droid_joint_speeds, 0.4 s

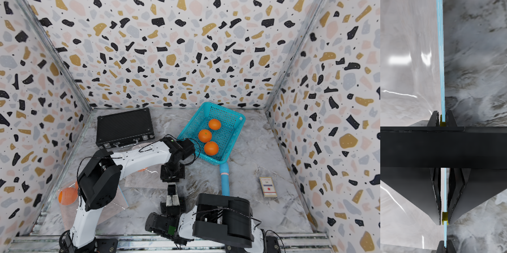R joints 79 116 42 19 67 53, 213 0 22, 95 5 -32, 5 -100 1, 1. L joints -49 125 96 -66 4 -51, 248 1 37, -10 1 -99, 4 -100 -1, 5. Camera -57 -55 792, 64 -2 -77, -1 -100 2

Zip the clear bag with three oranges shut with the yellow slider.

[0.00, 0.00, 0.00, 0.00, 0.00, 0.00, 1.00, -0.02, -0.01, -0.02, 0.00, 0.00, -0.02, 1.00]
